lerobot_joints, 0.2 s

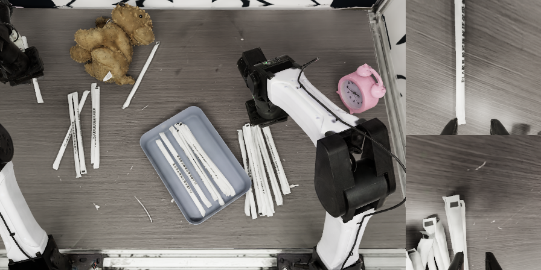R joints 22 118 88 -64 14 10, 363 -208 51, 3 -26 -97, 21 -94 26, 17. L joints 15 136 120 -65 -2 -9, 479 423 58, 11 6 -99, 39 -92 -1, 27. Camera 52 -29 843, 32 0 -95, 0 -100 0
{"right_j1.pos": 22.0, "right_j2.pos": 118.2, "right_j3.pos": 88.5, "right_j4.pos": -63.6, "right_j5.pos": 14.2, "right_j6.pos": 9.5, "right_grip.pos": 20, "left_j1.pos": 14.7, "left_j2.pos": 135.8, "left_j3.pos": 120.4, "left_j4.pos": -64.7, "left_j5.pos": -1.8, "left_j6.pos": -9.2, "left_grip.pos": 32}

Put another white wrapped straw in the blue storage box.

{"right_j1.pos": 22.0, "right_j2.pos": 118.2, "right_j3.pos": 88.5, "right_j4.pos": -63.6, "right_j5.pos": 14.2, "right_j6.pos": 9.5, "right_grip.pos": 19, "left_j1.pos": 16.1, "left_j2.pos": 139.1, "left_j3.pos": 124.7, "left_j4.pos": -66.3, "left_j5.pos": -1.4, "left_j6.pos": -6.7, "left_grip.pos": 32}
